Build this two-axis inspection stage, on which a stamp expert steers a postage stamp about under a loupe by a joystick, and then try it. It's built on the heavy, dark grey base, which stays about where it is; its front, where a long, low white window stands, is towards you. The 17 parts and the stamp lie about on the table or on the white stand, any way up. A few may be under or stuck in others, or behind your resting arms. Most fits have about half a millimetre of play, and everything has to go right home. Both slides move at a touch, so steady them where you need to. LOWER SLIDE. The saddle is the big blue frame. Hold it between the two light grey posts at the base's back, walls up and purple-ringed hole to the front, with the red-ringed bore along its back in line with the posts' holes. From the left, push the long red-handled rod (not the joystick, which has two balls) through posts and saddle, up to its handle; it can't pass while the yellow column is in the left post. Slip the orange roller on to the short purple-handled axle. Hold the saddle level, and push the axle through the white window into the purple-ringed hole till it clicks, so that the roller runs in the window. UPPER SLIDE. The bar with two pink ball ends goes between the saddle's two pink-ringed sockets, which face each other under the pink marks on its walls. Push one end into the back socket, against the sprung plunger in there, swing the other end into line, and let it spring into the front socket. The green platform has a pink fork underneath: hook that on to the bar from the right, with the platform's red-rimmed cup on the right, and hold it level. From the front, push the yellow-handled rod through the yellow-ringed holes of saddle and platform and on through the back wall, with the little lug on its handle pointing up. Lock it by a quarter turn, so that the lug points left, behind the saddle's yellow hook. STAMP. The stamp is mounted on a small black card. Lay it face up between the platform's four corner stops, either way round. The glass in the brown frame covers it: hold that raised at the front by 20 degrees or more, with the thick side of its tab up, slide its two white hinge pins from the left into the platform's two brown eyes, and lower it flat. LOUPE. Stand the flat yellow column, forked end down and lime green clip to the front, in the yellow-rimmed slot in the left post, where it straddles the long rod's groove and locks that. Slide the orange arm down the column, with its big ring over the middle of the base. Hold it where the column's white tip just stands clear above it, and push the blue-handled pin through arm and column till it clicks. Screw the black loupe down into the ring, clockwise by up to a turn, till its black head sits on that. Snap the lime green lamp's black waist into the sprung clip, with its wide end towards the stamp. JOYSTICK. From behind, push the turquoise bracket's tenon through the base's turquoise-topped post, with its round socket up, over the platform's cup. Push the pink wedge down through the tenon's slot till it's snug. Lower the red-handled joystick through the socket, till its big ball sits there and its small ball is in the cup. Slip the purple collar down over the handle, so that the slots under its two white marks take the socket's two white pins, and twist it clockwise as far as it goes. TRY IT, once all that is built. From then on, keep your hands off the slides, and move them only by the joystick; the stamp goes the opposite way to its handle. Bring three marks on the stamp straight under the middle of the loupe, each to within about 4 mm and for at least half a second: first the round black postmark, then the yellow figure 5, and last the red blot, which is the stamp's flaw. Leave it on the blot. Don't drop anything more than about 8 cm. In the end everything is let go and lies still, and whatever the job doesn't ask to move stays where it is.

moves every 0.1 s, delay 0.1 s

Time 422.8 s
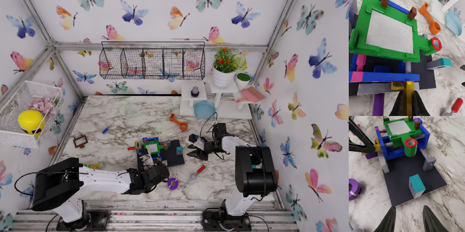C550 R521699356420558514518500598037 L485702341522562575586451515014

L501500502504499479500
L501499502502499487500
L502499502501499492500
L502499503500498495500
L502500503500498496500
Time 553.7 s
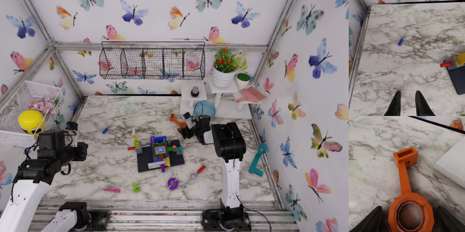C550 R516717408441550563574502568076 L407664343500570571600502498022

R501498502
hold
hold
R500500500500500501460
R500500500500500500460
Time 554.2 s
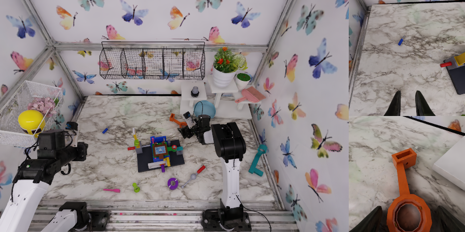C550 R517717409441549564574501567067 L407664343500570571600502498022

R500500500500500500460
R500501500500500500460
R500500500500500500460
R500501500500500500460
hold
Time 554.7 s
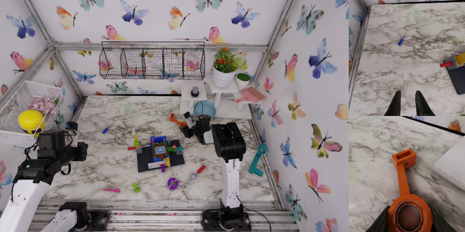C550 R517717409441549564574501567050 L407664343500570571600502498022

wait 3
R500497495496500500490 L498501514496505505500
R500493492493500499490 L497501528493510511500
R494481489492498499490 L494504549489513515500
R489469485492497498490 L492506564487515517500
R474452479493493498490 L490513569488515516505
R461437477496489499490 L489519568489515515505
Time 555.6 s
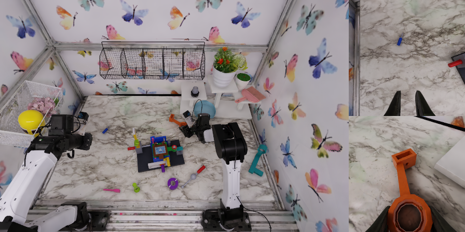C550 R516716408441553561574504567050 L406668355500580560599510486022

R455425474499487500490 L488525562490514513500
R455422470500486500490 L488531560489514512500
R460425462500486500490 L487540555489513511500
R463429456499485499490 L487546551488513510500
R467431450499485499490 L488548546490511508505
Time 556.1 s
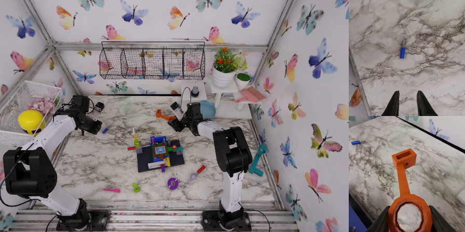C550 R497690399433555550563505578050 L403685382496590542591520465027

R469430446500485499490 L488548545492510507505
R472430442502484500490 L490541531494505504500
R474430439504484501490 L492535518496501502500
R475445434506483502490 L494519507
R475460431507482503490 L495508505
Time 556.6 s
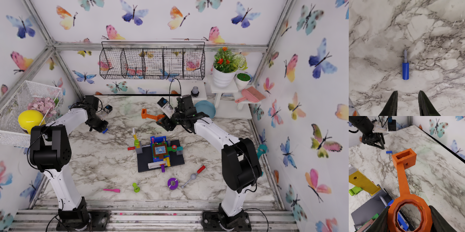C550 R484667382426555539549504587050 L401703394495594533587521455031

R481480438505483503490 L496505502
R487496447503486501490 L496506500
R495499468502491501490 L496506499
R499495481503494501490 L496506499497500500500
R501487489504496503490 L497506499497500500500
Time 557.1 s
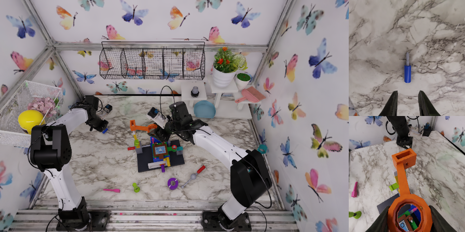C550 R477664364420554528535503594050 L401703396494594535587522456031

R501485491504496503490 L498505499
R501485491504497503490
R501485491504497503490 L501498500
R502487492504497502490 L501498500
R500491494503497502490
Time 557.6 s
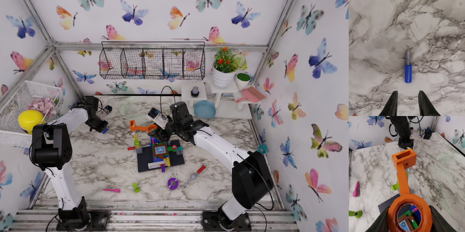C550 R477662363419552528534501594050 L400705396494594533587521455031

R500498497
R500503499
R500504500
R500502501
hold
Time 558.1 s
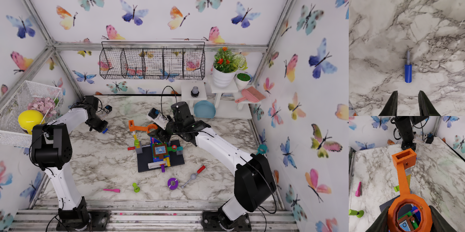C550 R477660361418550527531500595050 L400705396494594532587521455031

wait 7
L499506506502500501500
L498512511504500501500
L497516515505500501500
L497516513504500500500
L498515507
L498512503501500500500
L498512499
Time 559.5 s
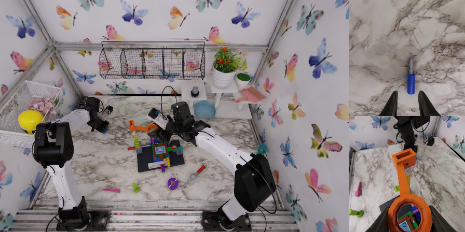C550 R477660361418550527531500595050 L399709399494593536587523456031

L498512499498500500500
L497513497
L497514497497499500500
L497511497
L497508497
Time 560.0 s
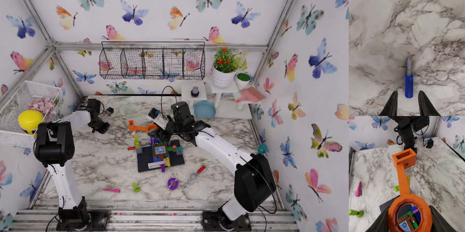C550 R477660361418550527531500595050 L399712398494594534587522455031

L497506498
L498505498
L498505498
L498505498
L498505499
L498503500
L499502500
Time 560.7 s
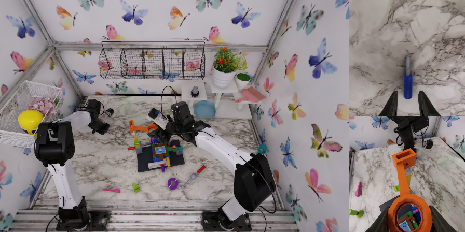C550 R477660361418550527531500595050 L399713398494594533587521455031

hold
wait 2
L500503503
L499505504
L499507505
L499507505
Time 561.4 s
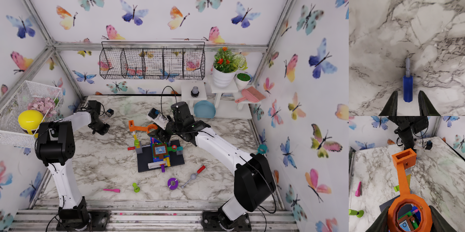C550 R477660361418550527531500595050 L399715398494594532587521455031

L499505506
L499505506
L499503506
L499503504
L499503502
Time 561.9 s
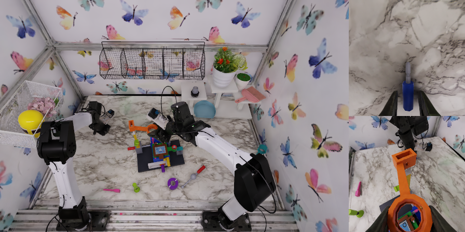C550 R477660361418550527531500595050 L399717399494594533587521456031

L499503501
L499503501
L499503501
L499503501
L499503501
L500503501
L500503500499500500469
L500503499499500500469
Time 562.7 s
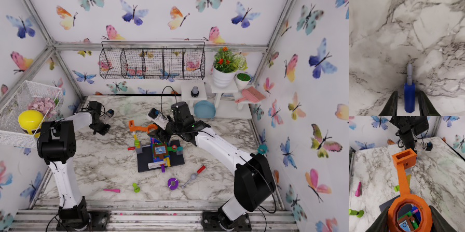C550 R477660361418550527531500595050 L399718399494594534587522456022

L500501499499500500487
L499501498499500500487
L500501499499500500487
L500501498
L500501498
L500501498
L500501498
L500501498
L500501498
L500501498
L500501498
L500501498
L500493492496500500490
L500485487494500500490
L500477493497500500490
L500470502502500500490
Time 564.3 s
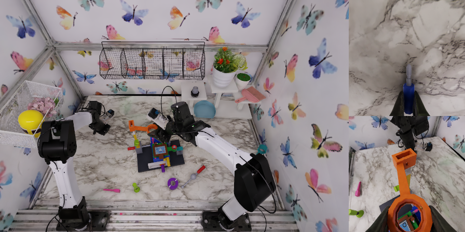C550 R477660361418550527531500595050 L399718399494595532587521455013

L501471507505501500490
L501472509506501500490
L501474508506501500490
L501475508506501500490
L501475508506501500490
